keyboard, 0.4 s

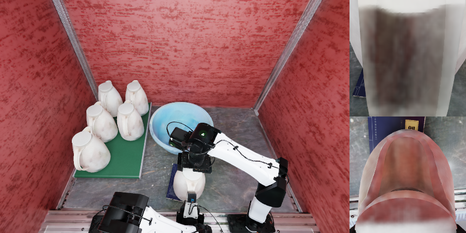R 93 641 286, 1 100 3, 100 -1 -9, 77. L 83 755 184, 5 56 83, 100 0 -6, 23. Camera 867, 2 74 67, 100 -3 0

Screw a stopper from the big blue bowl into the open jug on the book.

R> e1 x19 L> x23
